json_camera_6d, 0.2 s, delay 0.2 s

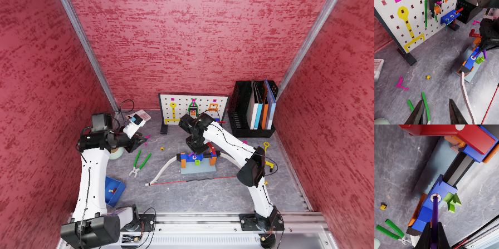R 44 140 809, -5 60 80, 60 66 -45, 8. L -202 60 702, 54 -1 84, 70 56 -44, 34. Camera 879, 2 -63 -77
{"right": {"position": [0.044, 0.140, 0.809], "rotation": [0.797, -0.460, 0.392, 0.602, 0.657, -0.453], "gripper": 0.008}, "left": {"position": [-0.202, 0.060, 0.702], "rotation": [0.467, -0.828, -0.309, 0.701, 0.560, -0.440], "gripper": 0.034}}

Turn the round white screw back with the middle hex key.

{"right": {"position": [0.046, 0.141, 0.812], "rotation": [0.931, -0.263, 0.253, 0.362, 0.760, -0.540], "gripper": 0.000}, "left": {"position": [-0.202, 0.060, 0.702], "rotation": [0.468, -0.828, -0.310, 0.701, 0.561, -0.440], "gripper": 0.034}}
